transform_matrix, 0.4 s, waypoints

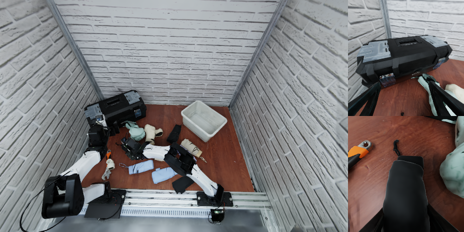R 279 229 14, 35 51 -79, 82 -57 0, 53. L 377 362 194, 92 20 -32, 22 -97 3, 94. Camera -120 -50 915, 63 -1 -78, 2 -100 3
right matrix: 0.447 0.821 0.355 0.279 0.646 -0.571 0.507 0.229 0.619 0.002 -0.786 0.014; gripper: 0.053
left matrix: 0.309 0.224 0.924 0.377 0.100 -0.974 0.202 0.362 0.946 0.030 -0.323 0.194; gripper: 0.094

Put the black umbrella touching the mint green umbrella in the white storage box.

right matrix: 0.446 0.817 0.366 0.278 0.638 -0.577 0.510 0.224 0.628 0.006 -0.779 0.044; gripper: 0.012
left matrix: 0.312 0.223 0.924 0.377 0.100 -0.974 0.202 0.365 0.945 0.030 -0.326 0.206
